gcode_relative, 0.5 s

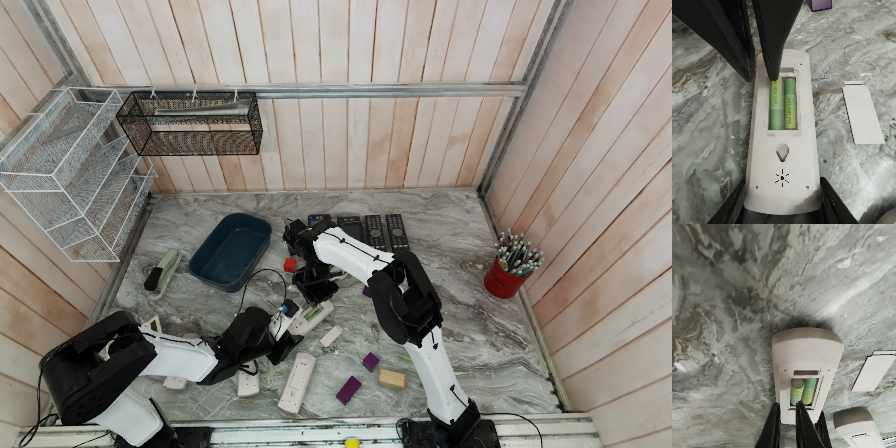R 307 -9 51, -12 14 -98, -75 -66 0, 12. L 243 42 15, 51 -58 -64, -75 -66 0, 48. Camera -138 -68 891, 64 -1 -77, -2 -100 -1

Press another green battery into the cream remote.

T1 G91 G1 X-3.9 Y-3.5 Z-7.1 A0.7 B-1.2 C-0.3 S13.1
T2 G91 G1 X0.0 Y0.0 Z0.0 A0.0 B0.0 C0.0 S41.2
